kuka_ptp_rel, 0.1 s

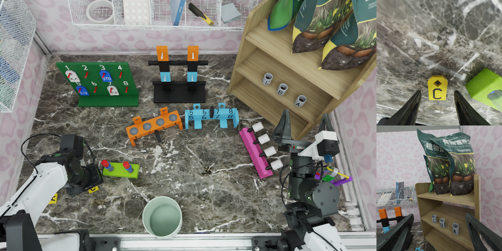R joints 13 42 15 49 18 0, 295 -289 326, 94 -9 34, -6 -99 -11, 94. L joints 4 81 37 -46 -1 -23, 195 317 18, 0 0 -100, 45 -89 0, 57. Camera 21 -1 896, 40 -1 -91, 0 -100 1

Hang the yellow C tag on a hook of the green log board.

L: PTP_REL {A1 -0.12, A2 0.07, A3 0.08, A4 -0.03, A5 0.00, A6 -0.12}
L: GRIP(55.8)
